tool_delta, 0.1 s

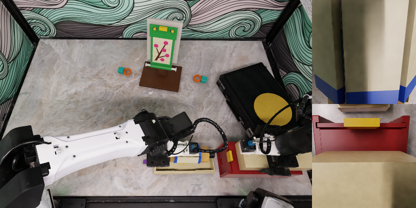R 316 585 142, -24 97 1, -1 -1 100, 93. L 22 641 155, 12 99 6, 1 6 -100, 24. Camera 708, 1 88 47, 100 -1 0

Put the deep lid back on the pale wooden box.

R501500506499500501501 L498501506501499500476
